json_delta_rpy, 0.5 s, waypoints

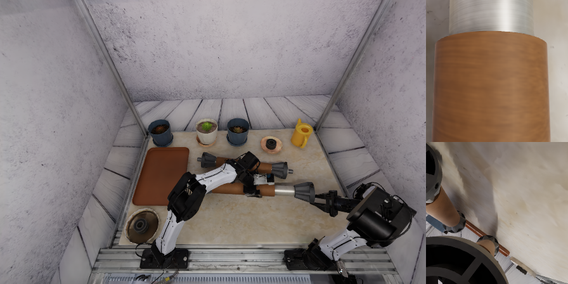R 224 -361 92, 42 73 -54, -81 4 -59, 25. L 282 -128 80, -10 -61 -78, -99 13 2, 60. Camera -123 50 924, 65 5 -76, 1 -100 -5

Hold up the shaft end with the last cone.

{"right": {"position": {"x": 3.0, "y": 7.7, "z": -2.2}, "rotation": {"roll": -0.1, "pitch": -0.1, "yaw": 0.0}, "grip": 0.00}, "left": {"position": {"x": -0.5, "y": 0.0, "z": -0.2}, "grip": 0.22}}
